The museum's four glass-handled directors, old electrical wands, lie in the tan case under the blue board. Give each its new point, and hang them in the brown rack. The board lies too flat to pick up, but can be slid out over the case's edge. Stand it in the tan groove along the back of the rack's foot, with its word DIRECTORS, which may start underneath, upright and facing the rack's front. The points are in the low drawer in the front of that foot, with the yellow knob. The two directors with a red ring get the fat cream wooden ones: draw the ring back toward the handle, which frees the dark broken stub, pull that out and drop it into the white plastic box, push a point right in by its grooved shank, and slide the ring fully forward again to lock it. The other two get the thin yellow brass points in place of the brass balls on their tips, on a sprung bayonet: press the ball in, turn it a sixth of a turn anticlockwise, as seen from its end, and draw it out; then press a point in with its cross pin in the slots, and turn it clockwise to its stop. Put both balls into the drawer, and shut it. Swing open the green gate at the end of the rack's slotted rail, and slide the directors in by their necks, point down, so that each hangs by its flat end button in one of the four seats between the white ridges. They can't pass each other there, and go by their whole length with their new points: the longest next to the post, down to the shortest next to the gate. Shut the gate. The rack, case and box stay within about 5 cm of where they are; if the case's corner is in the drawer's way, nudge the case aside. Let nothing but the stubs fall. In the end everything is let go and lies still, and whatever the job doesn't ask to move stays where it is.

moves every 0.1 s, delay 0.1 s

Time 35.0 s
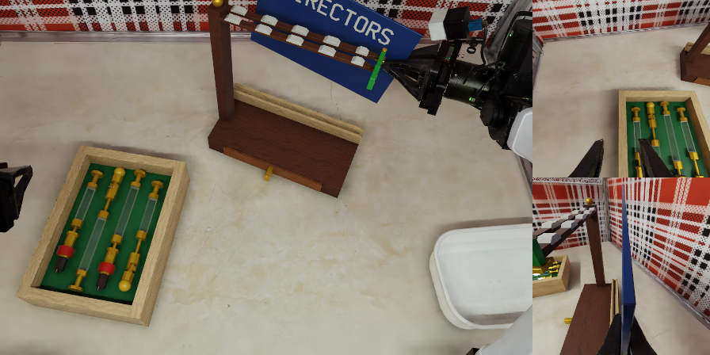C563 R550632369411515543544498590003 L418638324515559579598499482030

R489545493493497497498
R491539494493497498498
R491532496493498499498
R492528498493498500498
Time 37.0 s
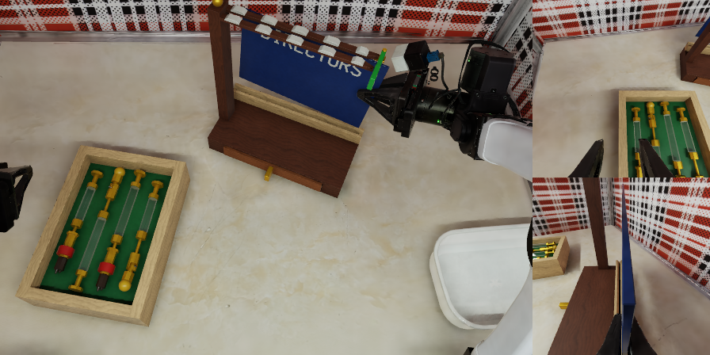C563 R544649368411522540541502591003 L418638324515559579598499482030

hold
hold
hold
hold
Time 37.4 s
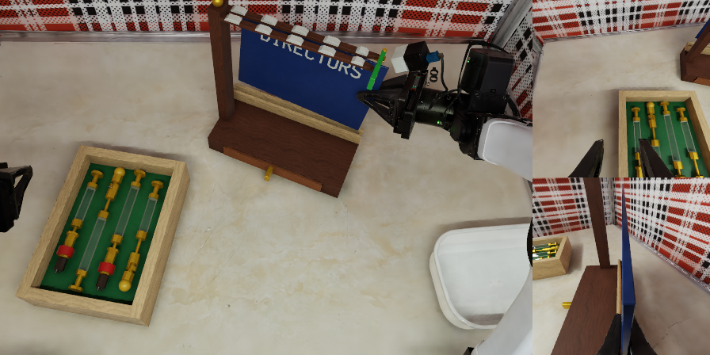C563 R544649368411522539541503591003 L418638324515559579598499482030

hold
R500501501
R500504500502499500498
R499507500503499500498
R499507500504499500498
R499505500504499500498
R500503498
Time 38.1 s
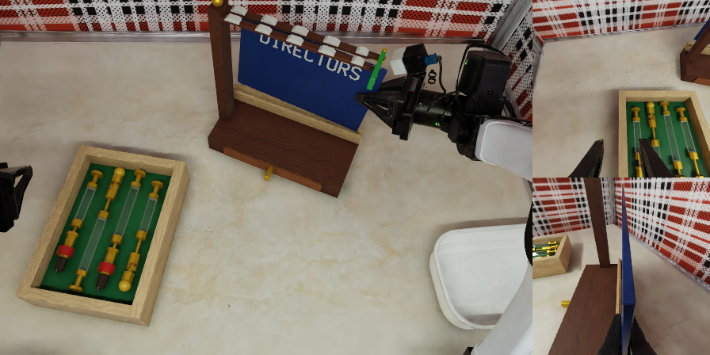C563 R544650369410521539540502592003 L418638324515559579598499482030

R500503497
R500503497
R500504497
R500504497
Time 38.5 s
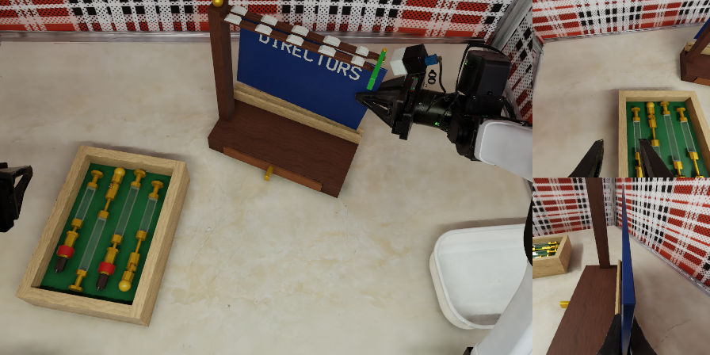C563 R544650369410521539540501592003 L418638324515559579598499482030

R500503498
hold
hold
hold
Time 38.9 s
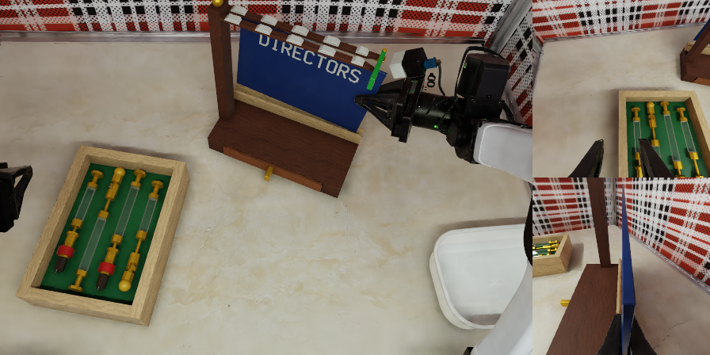C563 R544651368410521539540501592003 L418638324515559579598499482030

hold
hold
R501504497
R502508494
R502511494
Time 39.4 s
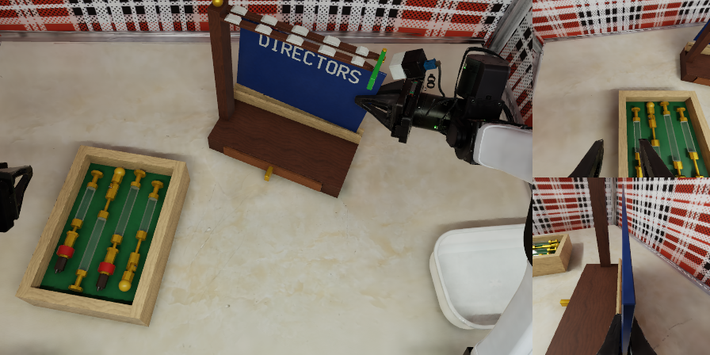C563 R544652367410521539539499592003 L418638324515559579598499482030

R502511496
R502511497
R502511499496500500498
R501511500495500500498
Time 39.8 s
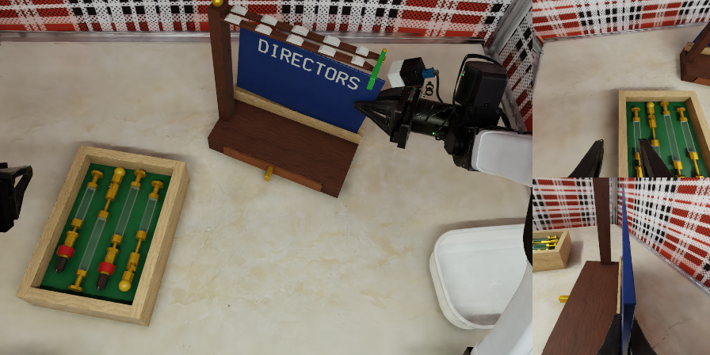C563 R544654367410520539539496592003 L418638324515559579598499482030

R500509501494501499498
R499507502494501498498
R498505503493501497498
R496504503493500496498
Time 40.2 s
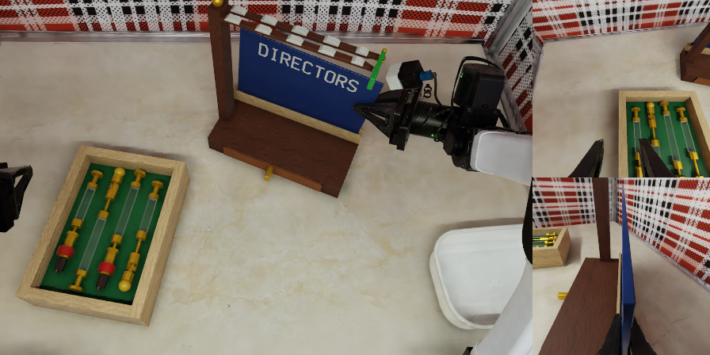C563 R544655367411522539540497592003 L418638324515559579598499482030

R495503503494500496498
R495502503494500496498
R497502502495501497498
R497502501496500498498
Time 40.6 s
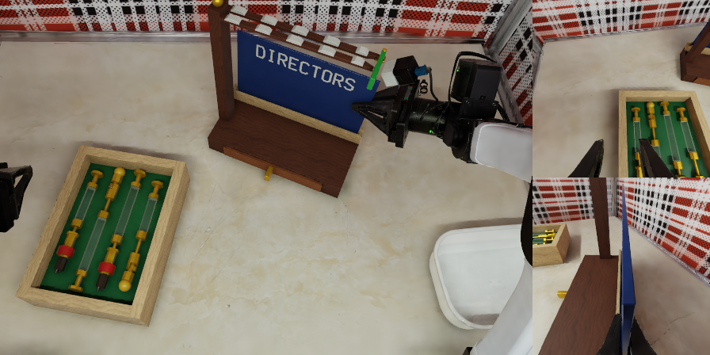C563 R543656368411526538539499592003 L418638324515559579598499482030

R498501500497500498498
R498501501497500499498
R498501500497500499498
hold
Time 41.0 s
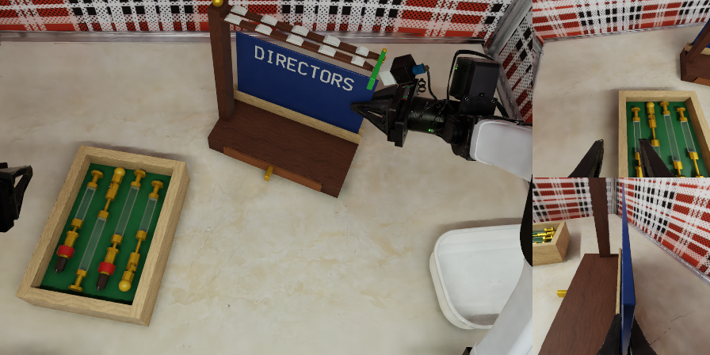C563 R543656368412528538539499592003 L418638324515559579598499482030

hold
hold
hold
hold
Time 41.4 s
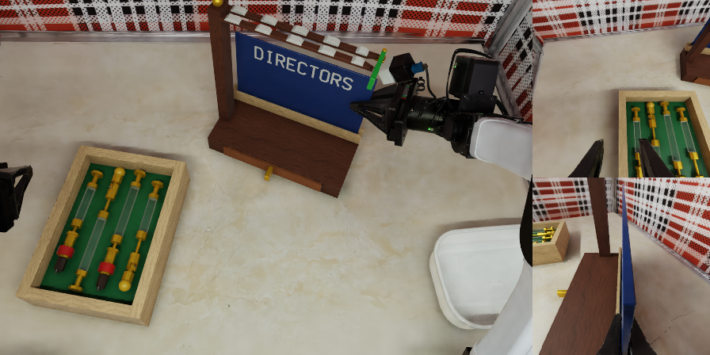C563 R543656368412529538539500592003 L418638324515559579598499482030

R499501499499500500514 L513506502499501500500
R499500499499500500510 L527512504498502501500
R500500500499500500507 L538517506498503501500
R503499502 L525514504
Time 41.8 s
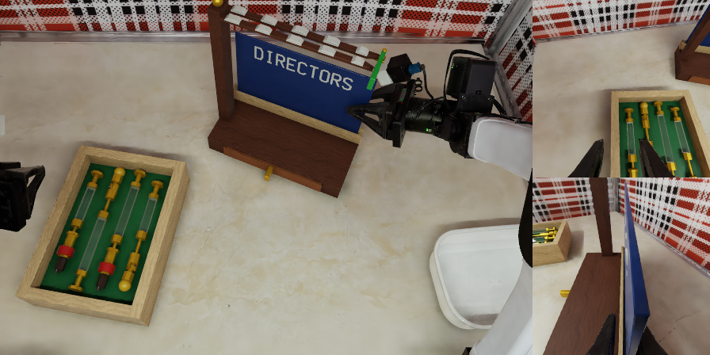C563 R541657367412529536538502592013 L424640325518560578598499478030

R504498503 L520513506499497501500
R504497503 L522513509499497501500
R503497503 L532518509498498502500
R503497503 L523515507
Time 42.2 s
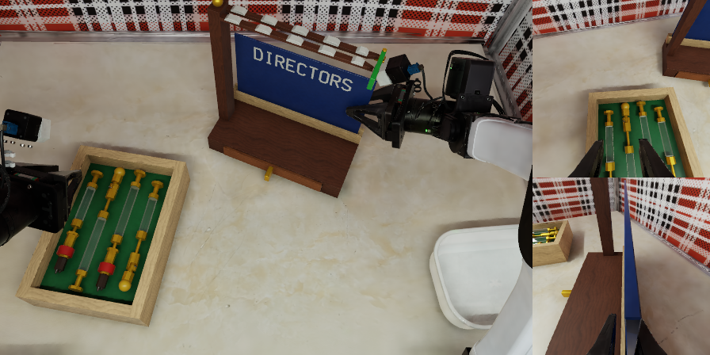C563 R541657367411530536538503592013 L437645326522563575596499472030

R502497503502501500512 L520514508500496501500
R502498502502501500512 L522513510500496501500
R502499502501501500506 L531517510499498501500
L524514508
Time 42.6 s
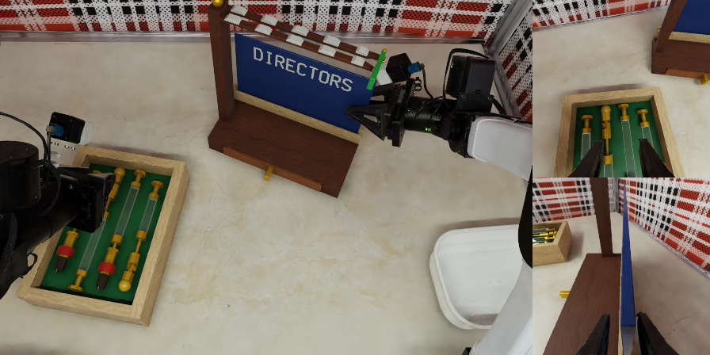C563 R541656368412529537538500592024 L448650328523565572595499470030

R507499497 L522512508501497501500
R513497494 L525512509501497501500
R518495491 L533516510500499502500
R513495490 L524513508
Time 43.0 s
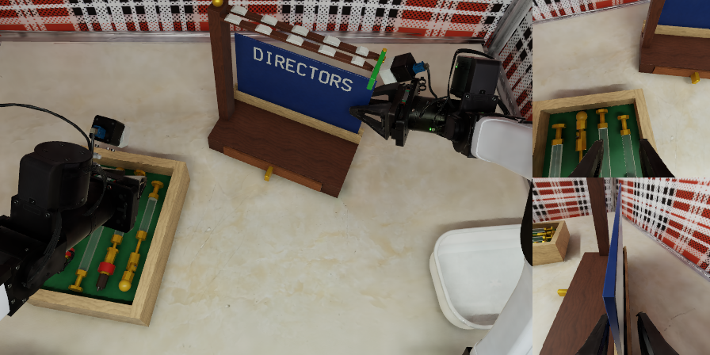C563 R545656368412529538540501591024 L458656329524568570595499468030

R513490487 L523508511502498501500
R514486483 L527503513503498500500
R518482481 L537506514502500500500
R515483485502499500500 L528502513
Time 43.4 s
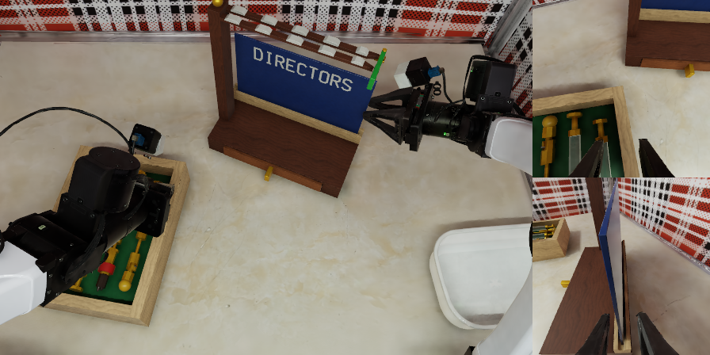C563 R551656365413530539541502591024 L467662330524571567594501465030

R508485478503502499500 L528501514503498499500
R503486470503506499500 L530502514503498499500
R503487462502510498500 L539507514502500499500
R503488475502509498500 L529505511
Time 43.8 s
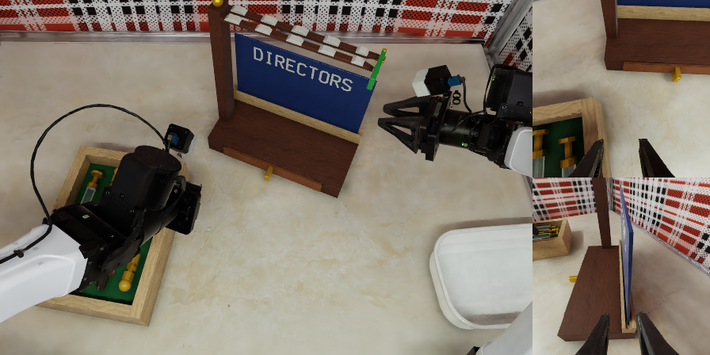C563 R554653356415530543545501589024 L478666332526571565593500463030

R505488482503512497491 L528505511502499500500
R504491481502515497491 L531505512502499500500
R502493473500517497495 L540509514501500500500
R502491483501514498500 L530507510
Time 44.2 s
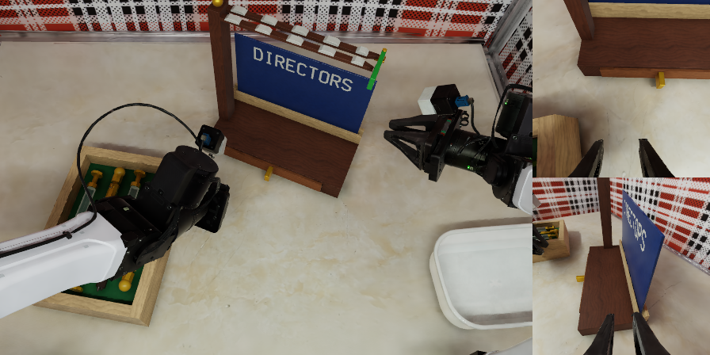C563 R555650349420530552553498584016 L486669334527572564592500461030

R501487490502516498500 L528509510501499500500
R498489491500518499500 L530510511501499501500
R494491486499519499500 L536513513501500501500
R491483487500523499495 L531519517
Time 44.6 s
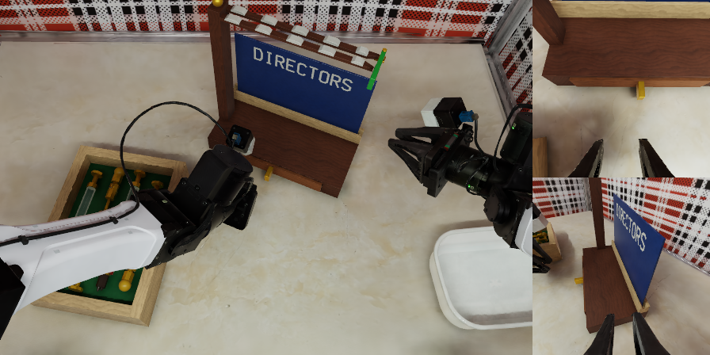C563 R554646343430531564566495575016 L498674337528573562591500459030

R491480489500527500495 L523523521501499501500
R490479491499530501500 L512516518
R493480493498533501500 L506508512
R496483496496536502500 L502499507
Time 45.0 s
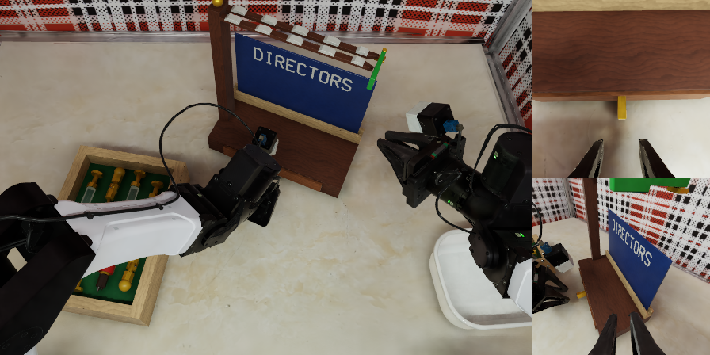C563 R546635338444528578579491560011 L504680340528574561591500458030

R499488496494538502500 L502497506
R502487498494540502500 L501497506
R504479500496541501500 L500498506
R506472500499542501500 L500499505
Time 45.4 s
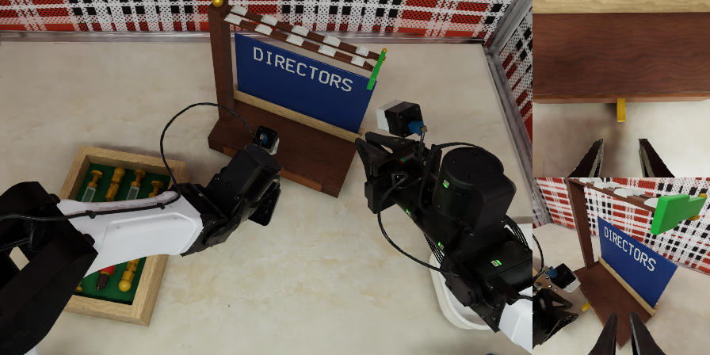C563 R537631334465532588592493539011 L505679341528573562591500458030

R507472500499542501500 L499501503
R508477499499542500495 L499503501
R508477497499541500495 L498503500
R508476496500540500494
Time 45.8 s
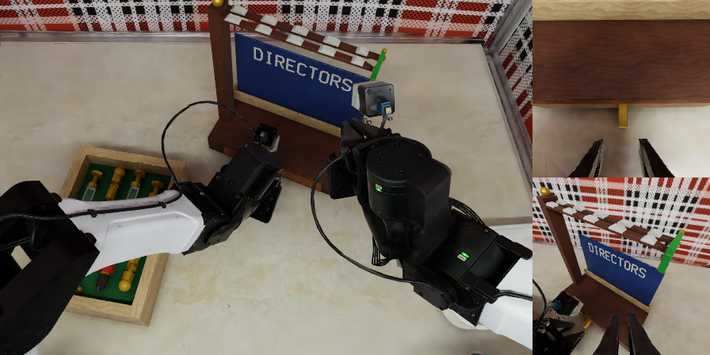C563 R530622335493533594599494510002 L504679342527573563591501459030

R508475495500539500500
R508476496500538501500
R508478497499537500500
R512484501498533500500
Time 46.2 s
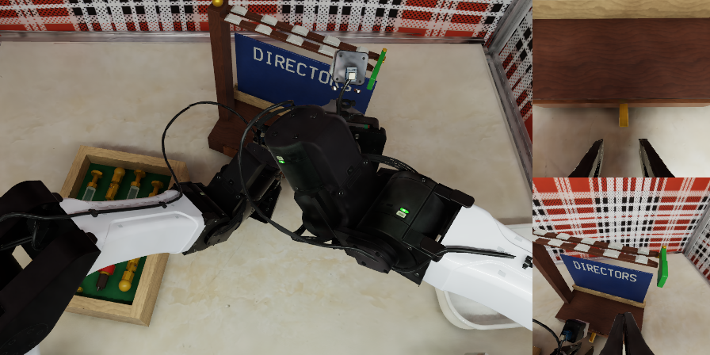C563 R525613336517536592598499482000 L504679342527573563591501459030

R517490503497528498500
R521496500497521496500
R523500499498514495500
R524501500500510494500
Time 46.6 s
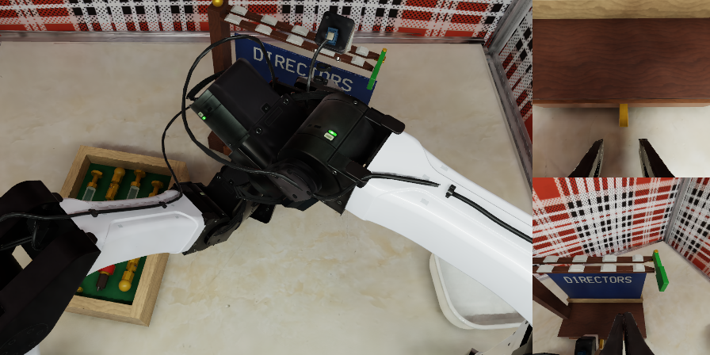C563 R524610340537541583591502459000 L504679342527573563591501459030

R521501503501507494500
R515500505502505494500
R512501505502504494500
R511502506502503494500
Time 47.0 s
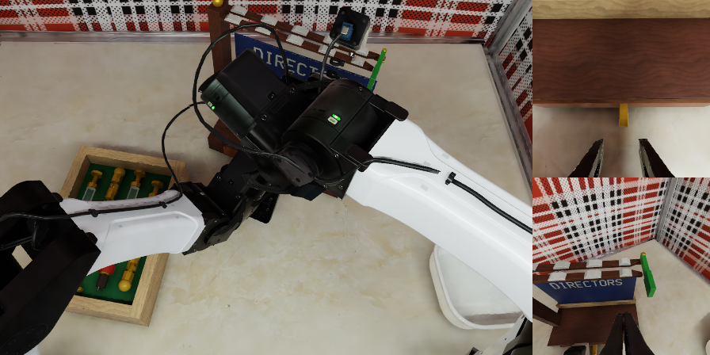C563 R528610341541542581589502454000 L504679342527573563591501459030

R510503507501502494500
R509501505501502493500
R507499502501501494500
R505499499501501494500
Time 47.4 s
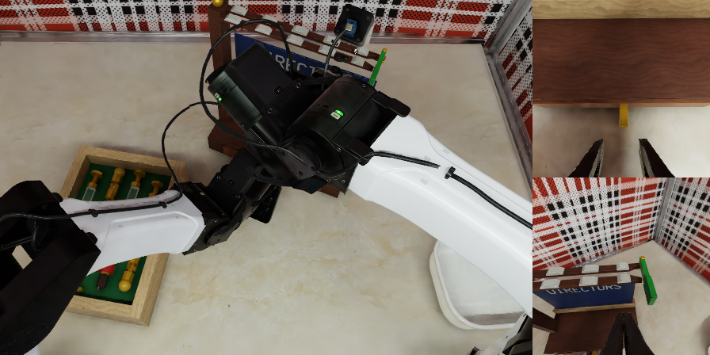C563 R529611343542541581588502453000 L504679342527573563591501459030

R505499498501501494500
R506499498501501494500
R506500498500501494500
R506498498501501495500
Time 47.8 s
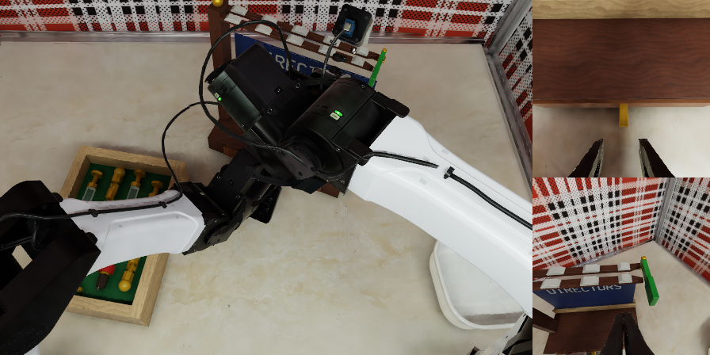C563 R529612343542541581589500454000 L504679342527573563591501459030

R505496498501501497500
R504496498501501498500
R503496498
R502497499
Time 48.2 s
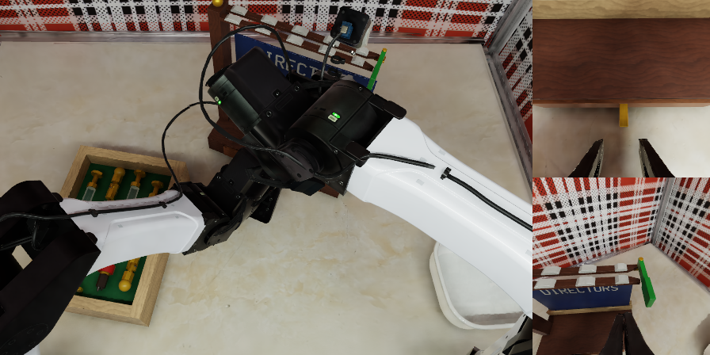C563 R530612343544539581588498453000 L504679342527573563591501459030

R502498499
R501498499
R501498499
R501498499
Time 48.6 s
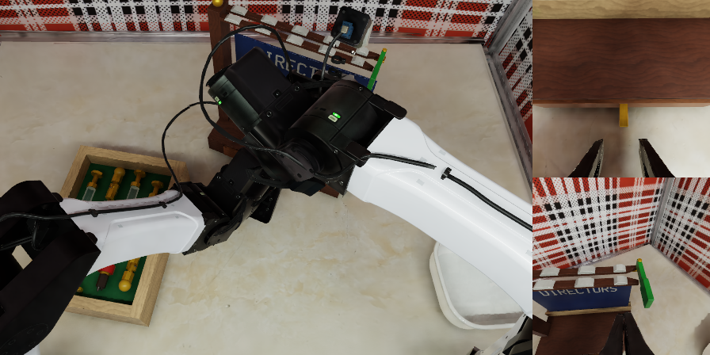C563 R530612343544539581588497453000 L504679342527573563591501459030

hold
hold
hold
hold
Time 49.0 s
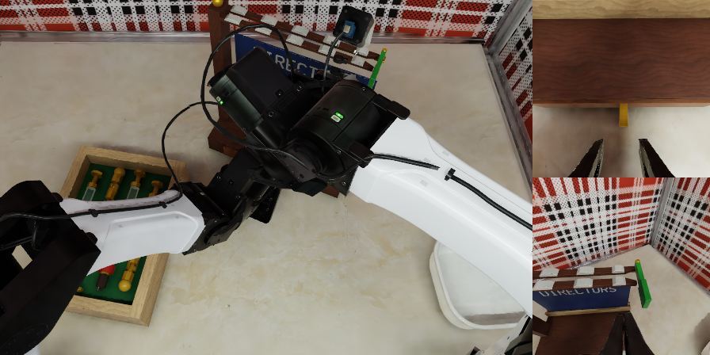C563 R531611343544539581588498453000 L504679342527573563591501459030

hold
R505506507 L504505505
R512511513 L508509511
R514513516 L510513515
R509510518 L512513517
R503505512501498502500 L510508517
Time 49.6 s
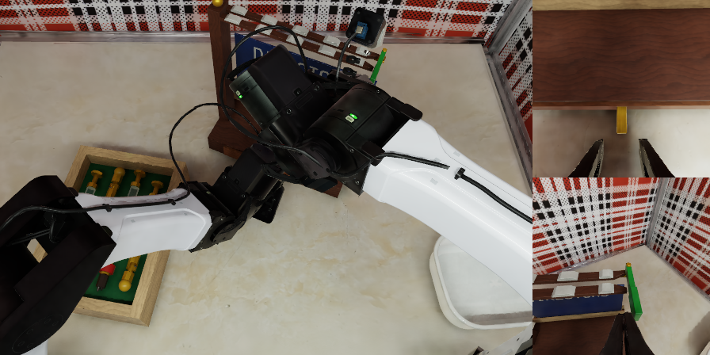C563 R536614346547538580587495451000 L506683343526574562591502459030

R502503506501497502500 L509504517
R508502498501498502500 L508499514502501497500
R514501494501498503500 L507497511502501498500
R518501495500499503500 L506496509
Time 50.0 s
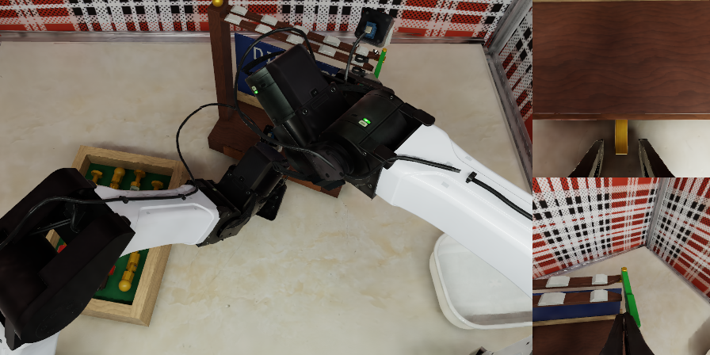C563 R539615346546538580587496452000 L507686346526575561592501460030

R520501497 L506496508
R520502503 L505497508
R520504506 L504498507
R518504511 L503498506501501499470
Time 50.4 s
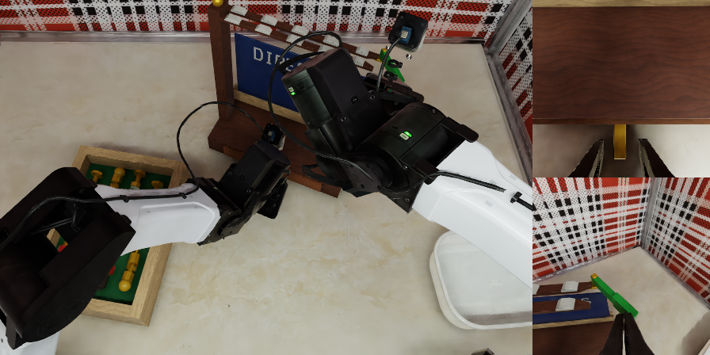C563 R547614344547538580587497451000 L507686346526574562592501460030

R516503515500497501500 L502498504501500499470
R511502518501496502500 L499498496501500499488
R507502519501496502500 L496498489501500499492
R501502517501496502500 L491499478501500499492
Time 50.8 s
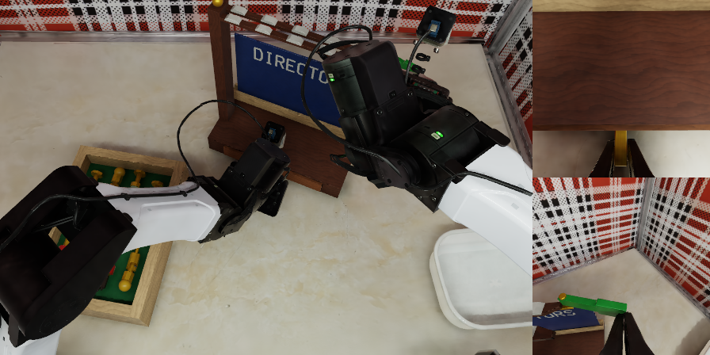C563 R555614347548539579586496450000 L507686347527574562592501460009

R498501514501496502500 L486499468500500500492
R495503511501497502500 L481499462
R494503509501497502500 L480498461
R494504507501497502500 L480498462
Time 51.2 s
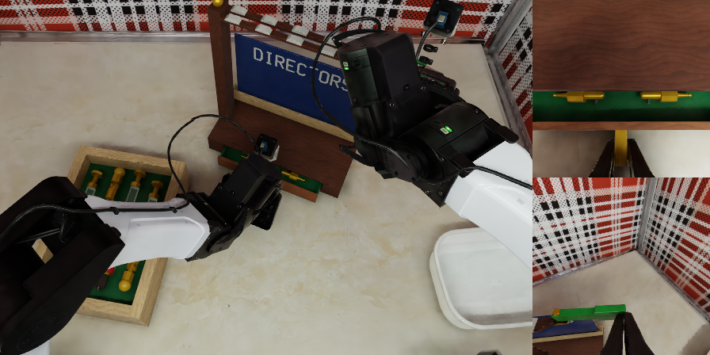C563 R556614350547538580587496451000 L504686340528572563592500460009

R494504507500498502500 L481498463
R495505506 L483498467
R495505506 L484498470
R491503497 L487498478
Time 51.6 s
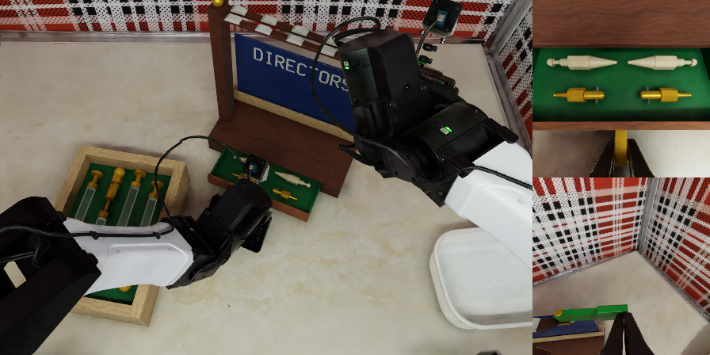C563 R556614350546538580587497451000 L500686331528572563591500460009

R488501489 L491497485
R488500483 L493497490
R491499485 L493497491
R499497489 L493497491
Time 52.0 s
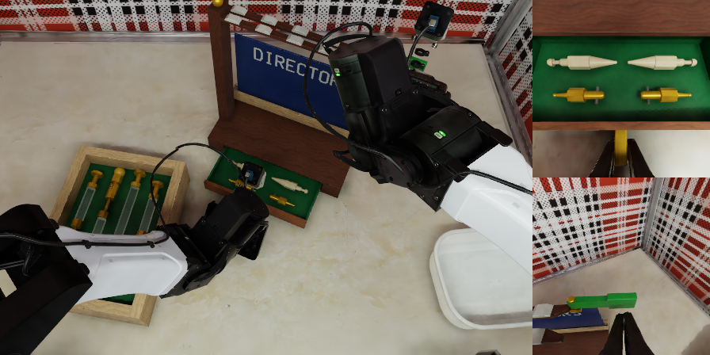C563 R553615348543540581589497454000 L499686329528572563592500460009

R503495493 L493497491
R503494494502502500500 L494497492
R503493495 L496498496500500501518
R503493495 L497499497500500501518
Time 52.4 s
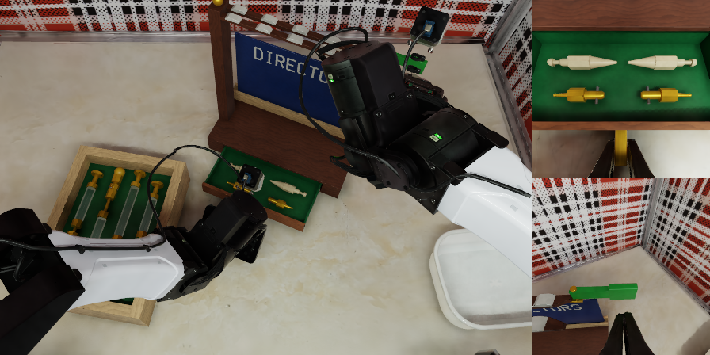C563 R552615347544540580588497453000 L498685327528573563591500460011

R502494495 L497499497500500501515
R501496497
R500499498
L501501501
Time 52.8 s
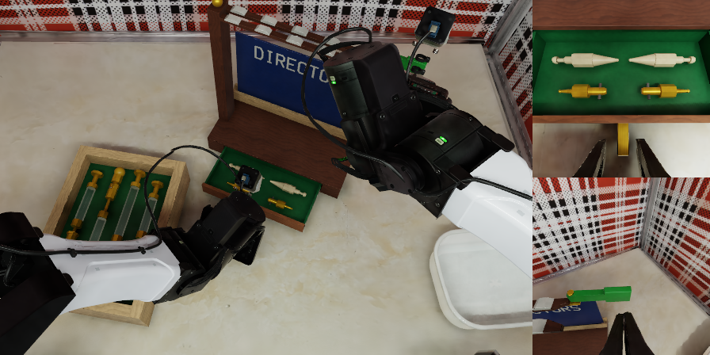C563 R553614346545539580588497452000 L498685326527573562591501459025

L499497499
L498494496
L498491495
L498492496
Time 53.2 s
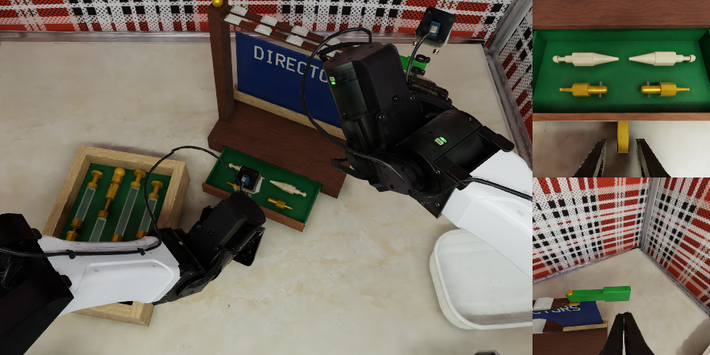C563 R553614346545539580588497452000 L497684325527573562591501459025

L498492497
L497494496
L496494494
L497492494
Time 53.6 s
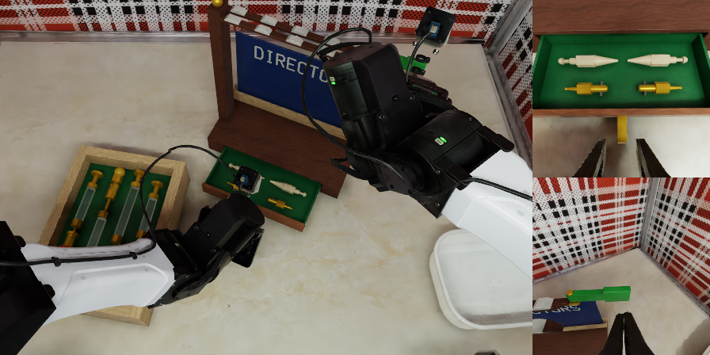C563 R553614346545539580588498452000 L497681324527573563591501459025

L497494496
L498496498
L498499499
L498500499
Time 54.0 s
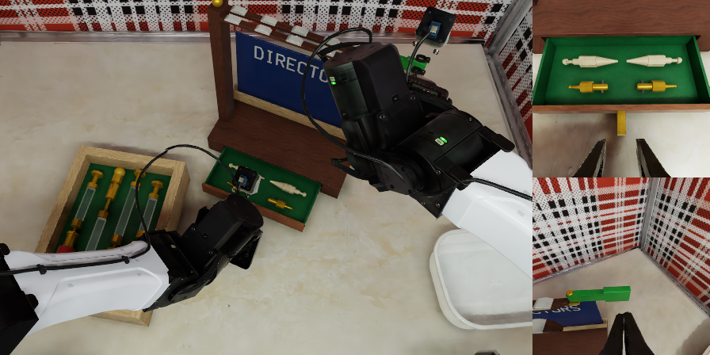C563 R553614346545539580588498452000 L496680323527573563591501459025

hold
hold
hold
hold
